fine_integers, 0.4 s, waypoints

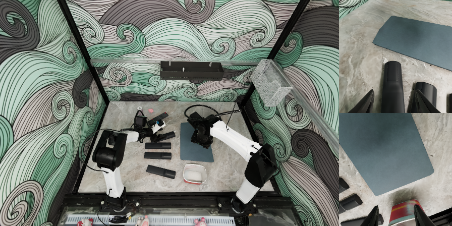R 285 -122 147, 13 -6 -99, -46 -89 -1, 50. L 398 98 74, 31 -80 -52, -93 -36 -1, 55. Camera -119 64 901, 64 -1 -77, 1 -100 2
28462,-12226,14667,30163,-7398,2190,5024,39805,9825,7443,19286,-13362,10918,5524

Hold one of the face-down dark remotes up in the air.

28472,-12218,14666,30165,-7399,2193,4966,40071,10730,2216,19975,-13298,10408,5528
